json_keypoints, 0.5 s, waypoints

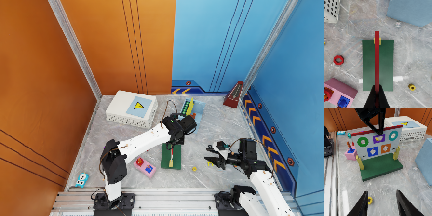R 184 -171 163, 36 85 -38, 92 -39 0, 45. L 260 6 180, 37 -2 -93, -8 -100 -1, 5. Camera -127 61 900, 64 0 -77, 0 -100 0
{"right": {"points": [140.7, -273.0, 209.1, 154.0, -158.1, 163.5, 214.0, -183.6, 163.3]}, "left": {"points": [215.5, 7.8, 291.1, 258.7, -6.6, 179.4, 260.6, 18.3, 179.7]}}

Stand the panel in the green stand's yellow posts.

{"right": {"points": [140.5, -272.9, 209.2, 153.2, -157.8, 163.6, 214.3, -183.7, 163.4]}, "left": {"points": [215.4, 8.1, 276.4, 259.1, -4.1, 164.9, 260.7, 15.8, 165.1]}}
